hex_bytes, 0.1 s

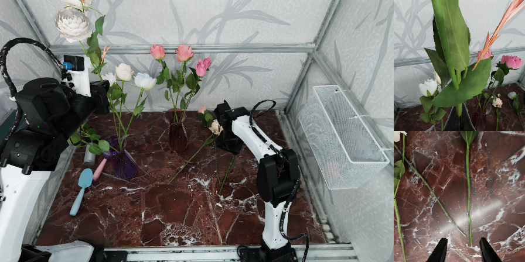R 134 757 502, 7 99 11, 87 -1 -49, 39. L -255 370 467, 24 12 96, 97 0 -24, 2. Camera 882, 0 78 63, 100 0 0

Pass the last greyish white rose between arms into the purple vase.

81C80E8558047CF7E4B4A7FD7E58018478117FAFFF
